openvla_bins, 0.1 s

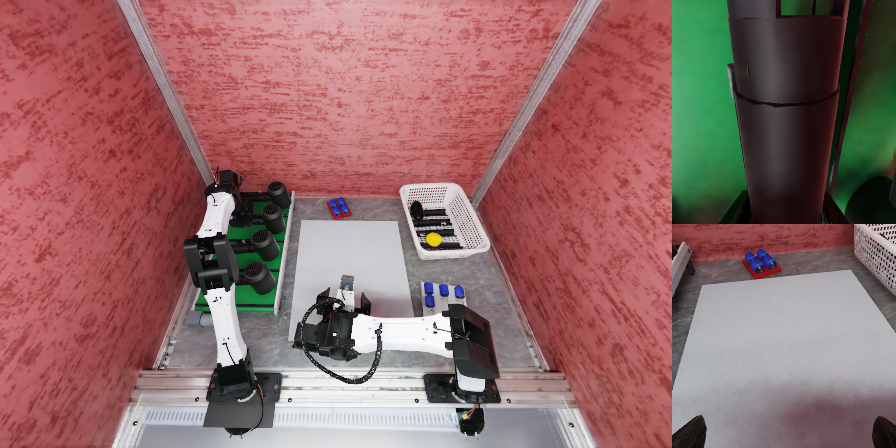R 27 200 767, 12 -42 90, 99 13 -8, 90. L -327 -15 1020, 5 30 95, 1 -95 30, 35. Camera 893, 1 -63 -78

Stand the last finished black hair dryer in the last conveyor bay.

128 128 128 128 128 128 255 129 129 129 127 128 128 0
